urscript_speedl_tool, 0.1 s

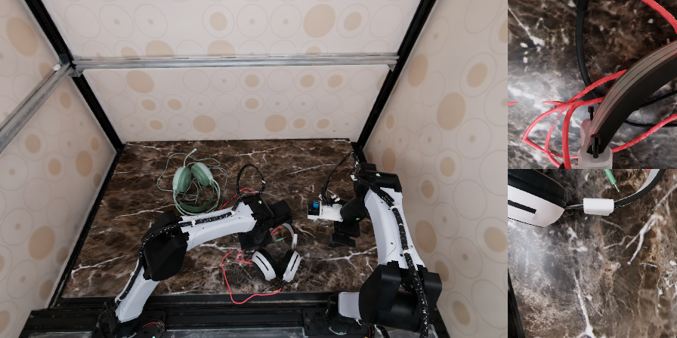R 233 703 348, -30 95 3, 15 1 99, 93. L -4 824 351, -9 99 9, 95 6 30, 19. Camera 880, 0 77 64, 100 0 0

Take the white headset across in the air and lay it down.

speedl(in_tool([0.000, 0.000, 0.000, 0.00, 0.00, 0.00]), a=5) # right
rq_move(0) # right
speedl(in_tool([0.005, -0.001, 0.001, 0.00, 0.00, 0.00]), a=5) # left
rq_move(255) # left
